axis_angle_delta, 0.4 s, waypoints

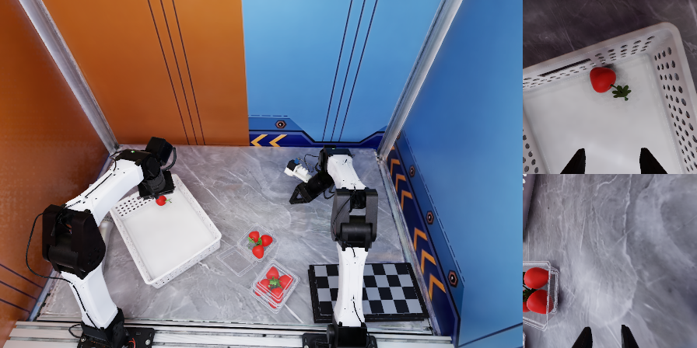R 438 -196 80, -6 63 -77, 72 -51 -47, 23. L 415 255 139, 29 18 -94, 38 -92 -6, 42. Camera -141 -108 920, 64 3 -77, 3 -100 -1

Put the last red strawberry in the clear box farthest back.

right position: 0.0 0.0 0.0; rotation: 0.79 -0.59 0.17 0.4; gripper: 2.2
left position: 1.7 1.9 -3.4; rotation: -0.17 0.02 -0.99 1.8; gripper: 4.1
